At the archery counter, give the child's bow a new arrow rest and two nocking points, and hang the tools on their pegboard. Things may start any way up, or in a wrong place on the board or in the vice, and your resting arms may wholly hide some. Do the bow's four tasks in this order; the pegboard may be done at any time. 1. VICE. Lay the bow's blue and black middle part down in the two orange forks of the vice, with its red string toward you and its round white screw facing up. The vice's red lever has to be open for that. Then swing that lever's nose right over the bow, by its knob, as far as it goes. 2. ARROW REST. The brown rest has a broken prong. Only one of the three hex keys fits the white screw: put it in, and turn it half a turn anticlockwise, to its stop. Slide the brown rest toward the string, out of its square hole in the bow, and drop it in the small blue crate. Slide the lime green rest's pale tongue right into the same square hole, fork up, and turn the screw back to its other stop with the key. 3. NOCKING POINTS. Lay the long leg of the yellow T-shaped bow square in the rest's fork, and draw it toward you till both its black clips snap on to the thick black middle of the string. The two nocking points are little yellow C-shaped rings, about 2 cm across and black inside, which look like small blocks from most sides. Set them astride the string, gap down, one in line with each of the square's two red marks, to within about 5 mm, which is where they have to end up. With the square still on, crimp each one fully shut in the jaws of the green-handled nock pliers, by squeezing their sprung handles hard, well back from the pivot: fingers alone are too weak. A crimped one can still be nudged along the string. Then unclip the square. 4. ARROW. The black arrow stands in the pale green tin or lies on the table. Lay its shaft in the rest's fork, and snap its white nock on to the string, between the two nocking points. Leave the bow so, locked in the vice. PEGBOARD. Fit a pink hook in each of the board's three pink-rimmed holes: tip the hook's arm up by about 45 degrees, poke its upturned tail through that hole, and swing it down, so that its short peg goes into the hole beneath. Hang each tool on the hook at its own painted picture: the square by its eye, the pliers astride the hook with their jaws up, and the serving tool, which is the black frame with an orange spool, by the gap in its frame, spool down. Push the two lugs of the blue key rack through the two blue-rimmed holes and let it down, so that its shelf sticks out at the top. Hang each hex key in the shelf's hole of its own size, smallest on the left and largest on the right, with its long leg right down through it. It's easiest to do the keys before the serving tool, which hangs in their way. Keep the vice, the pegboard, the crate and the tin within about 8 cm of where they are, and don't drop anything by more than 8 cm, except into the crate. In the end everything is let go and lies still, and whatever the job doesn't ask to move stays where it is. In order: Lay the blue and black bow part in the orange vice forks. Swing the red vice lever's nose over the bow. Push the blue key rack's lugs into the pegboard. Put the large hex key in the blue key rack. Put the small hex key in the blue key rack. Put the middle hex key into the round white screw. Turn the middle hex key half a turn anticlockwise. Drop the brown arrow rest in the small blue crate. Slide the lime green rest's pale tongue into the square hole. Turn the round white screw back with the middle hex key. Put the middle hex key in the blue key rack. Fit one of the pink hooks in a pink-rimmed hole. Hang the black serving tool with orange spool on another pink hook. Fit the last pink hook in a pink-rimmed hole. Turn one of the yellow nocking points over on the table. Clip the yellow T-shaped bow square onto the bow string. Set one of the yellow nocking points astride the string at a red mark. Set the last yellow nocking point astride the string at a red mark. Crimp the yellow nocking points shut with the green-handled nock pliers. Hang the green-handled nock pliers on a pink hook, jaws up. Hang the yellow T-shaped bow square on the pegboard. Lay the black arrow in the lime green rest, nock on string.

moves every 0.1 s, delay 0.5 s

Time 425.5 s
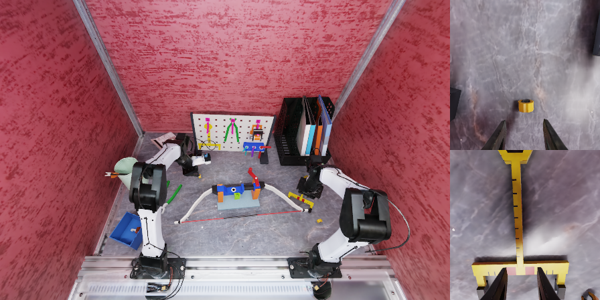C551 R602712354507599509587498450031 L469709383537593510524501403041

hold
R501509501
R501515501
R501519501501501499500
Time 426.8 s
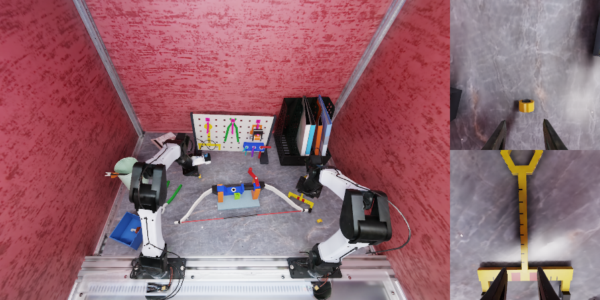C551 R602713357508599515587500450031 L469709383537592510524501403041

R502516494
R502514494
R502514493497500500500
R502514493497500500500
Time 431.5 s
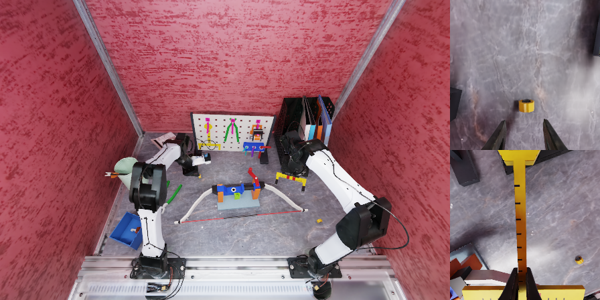C551 R576675361518595526594491468007 L469709383537592510524501403041

R462493494501495506493
R454493492501494506493
R462493493501495506493
R462494494501496506493
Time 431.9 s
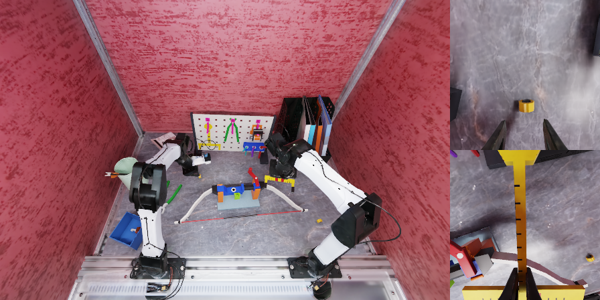C551 R562675358514596526598491480007 L469709383537592510524501403041

R461495492502496507493
R453495491502495508493
R460494493502496508493
R460496493502496508493
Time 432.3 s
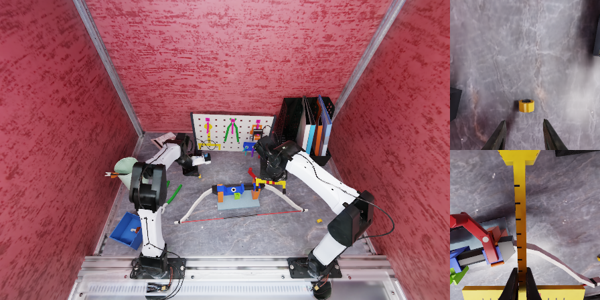C551 R551676356509596525599493488007 L469709383537592510524501403041

R460498491502496508493
R454500487502495508493
R461499490502496507493
R465504488500497507493
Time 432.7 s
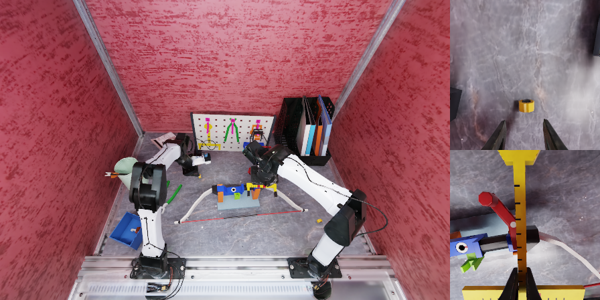C551 R541677351505597525600496496007 L469709383537592510524501403041

R470508488499498506493
R472511485499498505493
R474514484498498504493
R479514488498499503493
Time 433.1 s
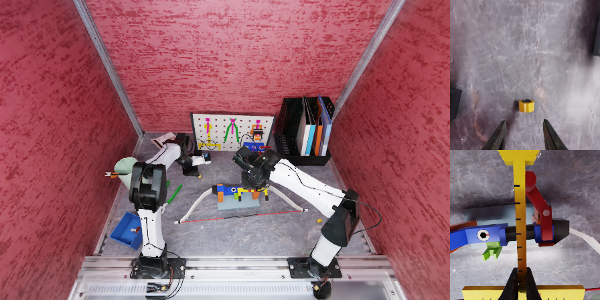C551 R531679347500597525600499504007 L469709383537592510524501403041

R484512494499500504493
R488511496500501503493
R489508497500501503493
R489505498500501504493
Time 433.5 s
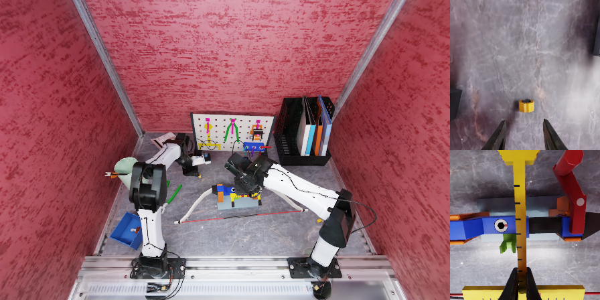C551 R524682343497597524600501509007 L469709383537592510524501403041

R490505499501501504493
R491507499500501503493
R491506499500501503493
R490502500501502504493
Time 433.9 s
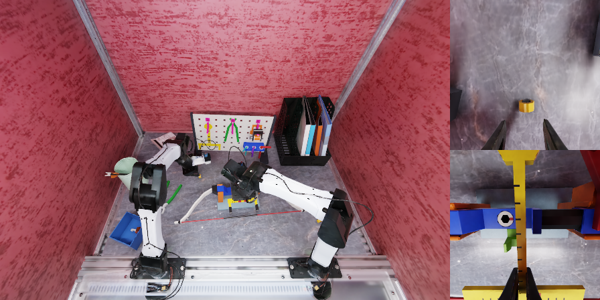C551 R522687340497597522599501511007 L469709383537592510524501403041

R491501499500501504493
R492499499500501503493
R491497499500501503493
R492497499500501503493
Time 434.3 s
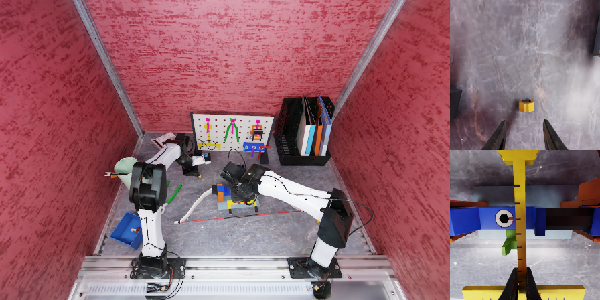C551 R522690340496597522599501511007 L469709383537592510524501403041

R492497499500501503493
R492497499
R494497500
R495497501
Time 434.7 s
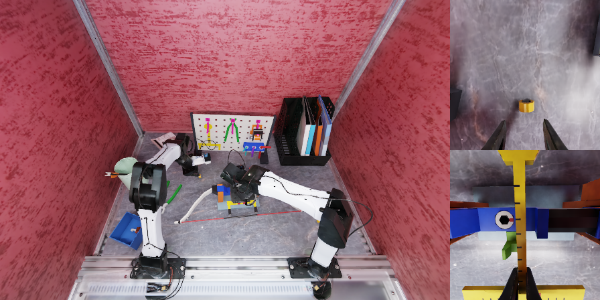C551 R521691340496597522599502511007 L469709383537592510524501403041

R496496502
R497496502
R499498501
hold
hold
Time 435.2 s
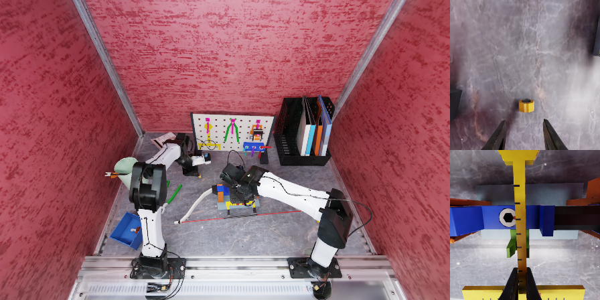C551 R520691339495597522599503510007 L469709383537592510524501403041

hold
R501503500
R501505501499500499493
R501508501499500498493
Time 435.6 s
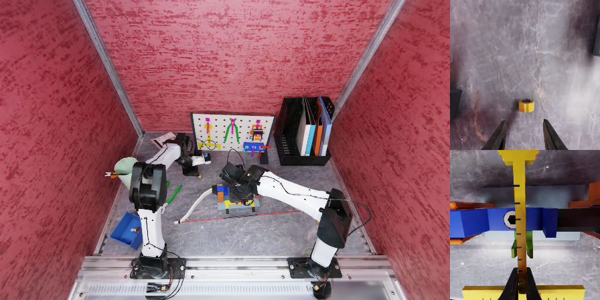C551 R519690340493597523599504510007 L469709383537592510524501403041

R501510501498500497493
R501510501498500497493
R501508501
R501505501
R501504501499500499493
R501505501
R502506500
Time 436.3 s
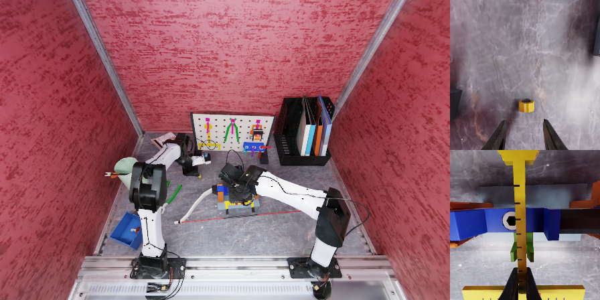C551 R519692340495598521599503510007 L469709383537592510524501403041

R502506500499500498493
R502506500
R503506500
R502505500
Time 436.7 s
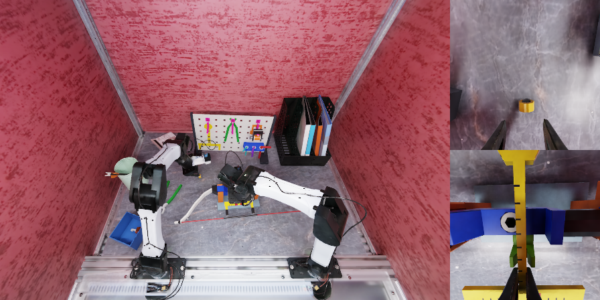C551 R519694340496598521599502510007 L469709383537592510524501403041

R503503500
R503503500
R503503500
R503503500
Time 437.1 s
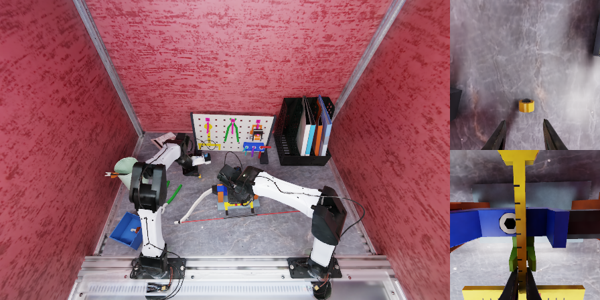C551 R519695340497598520600501510007 L469709383537592510524501403041

R503503500
R503503500
R503503500
R502503500
R502502499
R502502499
R502501500
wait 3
R500500499
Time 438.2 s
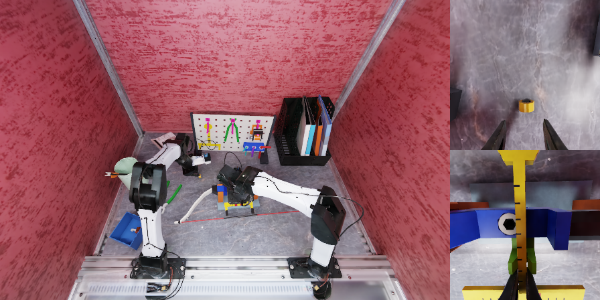C551 R519696340497598519600501510007 L469709383537592510524501403041

R499500497499499499493
R500500497
R500500496
R500499495
R501499495
R501499494
R501499493
R502499492
R502499490
R502499489
R502499488
R502499487
R502499485497500501493
R502499485496500501493
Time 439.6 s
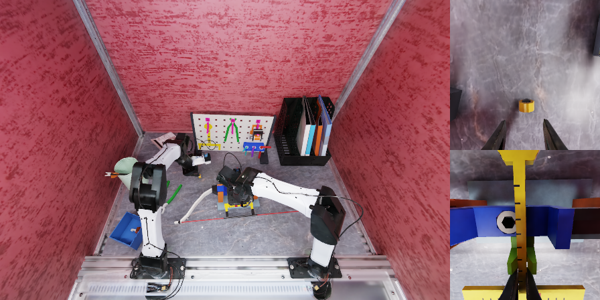C551 R519697339498598520599499511007 L469709383537592510524501403041

R502499486496500501493
R501498487496500500493
R501498487496500500493
R501498487496500501493
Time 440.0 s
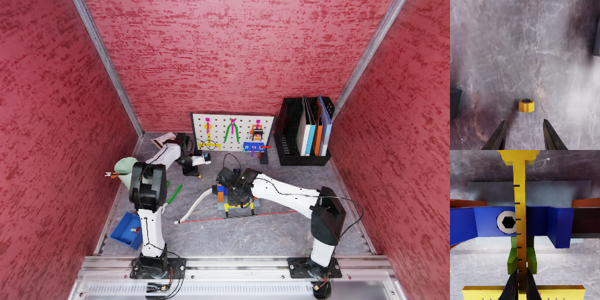C551 R519697339499598522599499510007 L469709383537592510524501403041

R501498487496500501493
R501498487496500500493
R502499488496500500493
R502499488496500500493
R502500489496500500493
R502502494497500500493
R501499502
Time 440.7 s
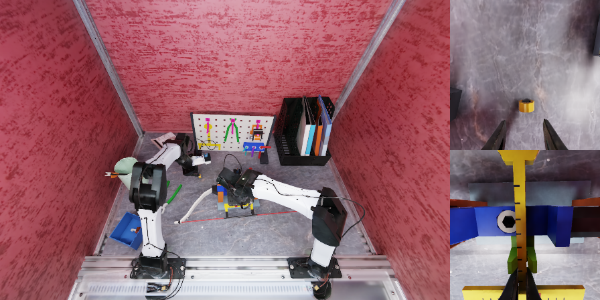C551 R519697339498597523600500510007 L469709383537592510524501403041

R501500502
R501500502
R501500502
hold
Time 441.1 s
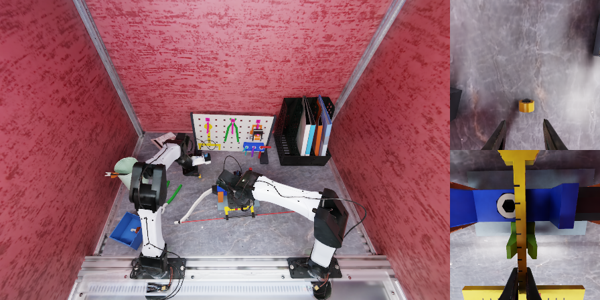C551 R519696335498598520599500510007 L469709383537592510524501403041

hold
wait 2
R500500501500500500516
R500500501500500499516
R500500501500500499513
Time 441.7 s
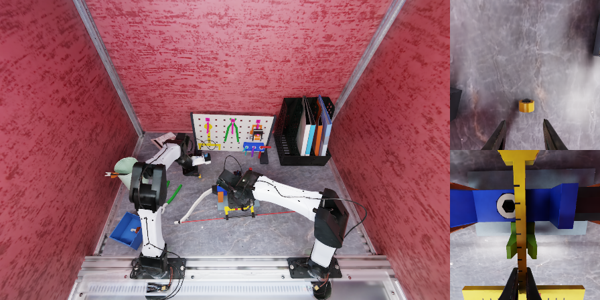C551 R519696336498598519599500510007 L469709383537592510524501403041

hold
hold
R499499501
R499499501
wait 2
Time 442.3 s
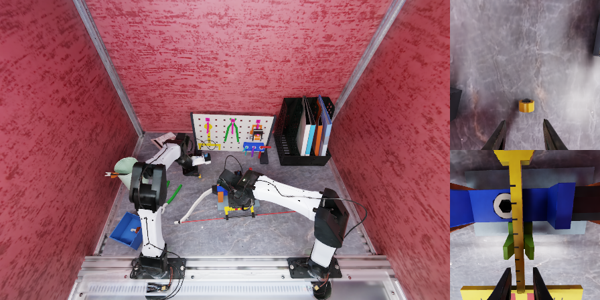C551 R519697336498598519600500510022 L469709383537592510524501403041

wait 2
R498500501
R498501502
R498501502
R498501502
R498501502
R498501502
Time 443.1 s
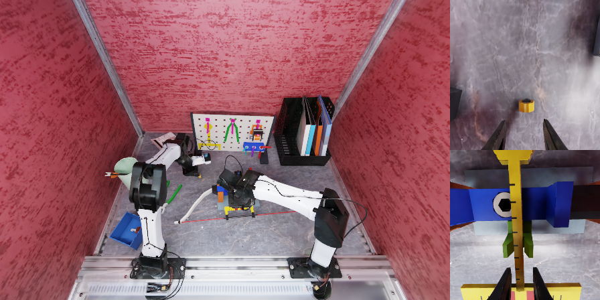C551 R520696335498598518600500510022 L469709383537592510524501403041

R499501502
hold
hold
R500495500 L504509500
R500489498 L507517500
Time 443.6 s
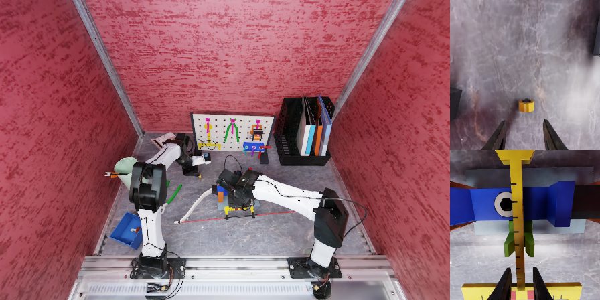C551 R519696335498598518600500510022 L469709383537592510524501403041

R500489498 L506517499
R500484498 L506519498498501500500
R502483498 L506516499
R502481499 L506513499
R503483498 L506511499
R503484498 L505510498
R503487499 L504510497
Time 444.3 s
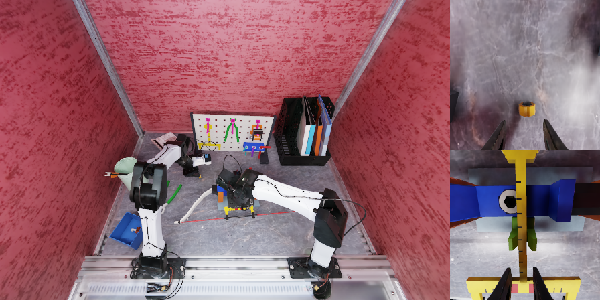C551 R519694335499598518599499511022 L470711383537592510525501403041

R502488500 L504513497
R502491501 L505514497
R502491501502501502500 L506514497
R501491502502501503500 L506514497
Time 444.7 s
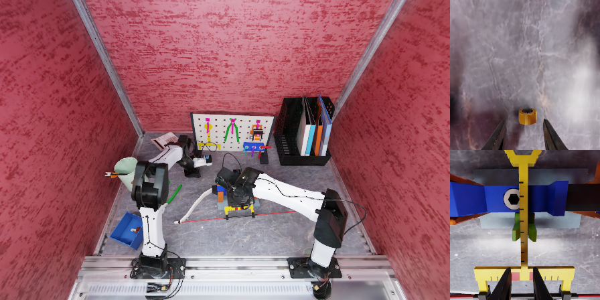C551 R519691334499598518599499511022 L471713384537592510524501403041

R501492502502501503500 L504511497
R501492502502501503500 L503509497
R502492501 L502507496
R502494501 L502507496
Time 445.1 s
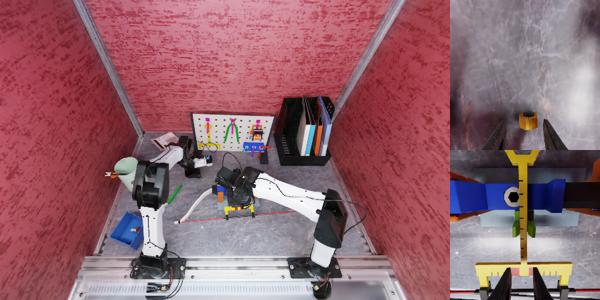C551 R519690333500599517599498511022 L471715384537592510524501403041

R502498500 L502507496
R502502500 L502506497
R501503500 L502504498
R501503500 L501502499
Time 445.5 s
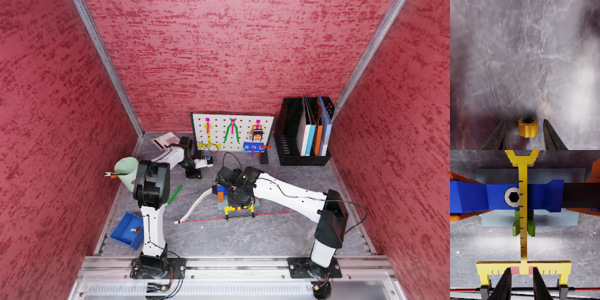C551 R519689333499598518599499511022 L472716384537592510524501403041

R501503500
R501503500
R500502500 L500500500500500500460
L500499500500500500460
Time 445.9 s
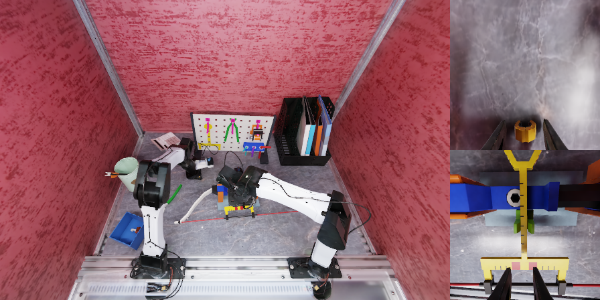C551 R519687333497598519599501511022 L472718383537593509524500403041

L500499500500500500480
L500500500500500500480
L500500500500500500480
hold
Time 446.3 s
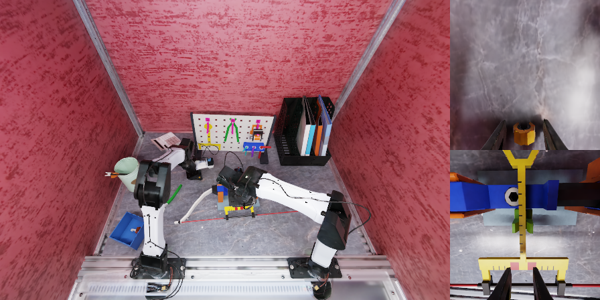C551 R519688333498598518599500511022 L472718383537593509524500403031

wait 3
R512496508499499499500 L500493500
R524491515498499498500 L500487500
R535487521497498497500 L500481500
R530486515497497498500 L501479501
R531483509497494499506 L506470500
R532481507497493499506 L510463497
R538480509497493499500 L514455496
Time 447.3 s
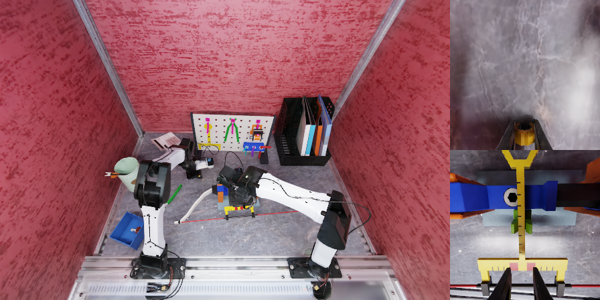C551 R520688334498598518599500510022 L472718383537593509524499403021

R531484506498494499500 L511456498504499500490
R532488504497494499500 L513453497505499499490
R535490502497493499500 L515452494504499499490
R541492502496493498500 L519449491504499499490
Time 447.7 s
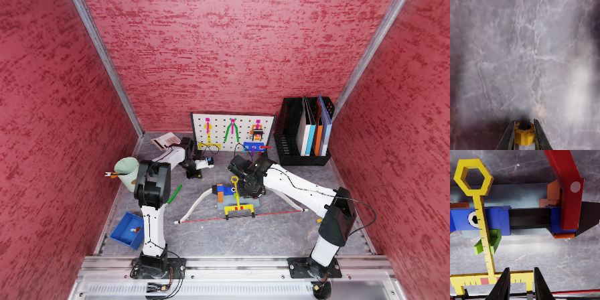C551 R531686342502599516600496509026 L473716382537593506524497403021

R535494500496494498500 L516455494505499500490
R534496497496494498505 L516455491506499499490
R536498496496494499505 L517456489506499499490
R542499496495494499500 L520453487506499499490
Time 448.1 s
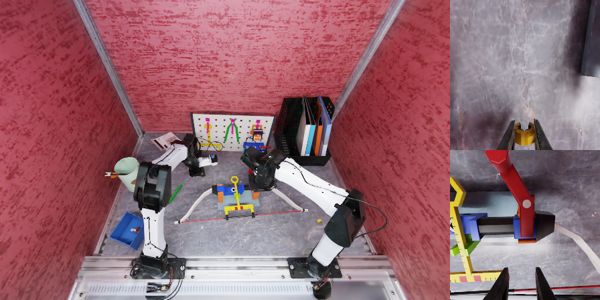C551 R541682346503599515599495511027 L478708381537593506523497403021

R534497497497495500500 L516458491506499499490
R532498494497494500500 L517459489506499499490
R534500492497494501500 L517461486506499499490
R540501492497494501500 L521459482506500499490
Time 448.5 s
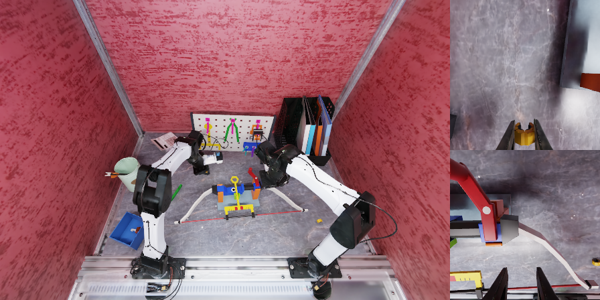C551 R553680349505599514599493512031 L484699378538592508522499403021

R532500494498495501500 L518462485506500498490
R529501493499494502506 L517465483506500498490
R530503491499493502506 L517469481506499498490
R536504490499494503500 L521470475506500499490
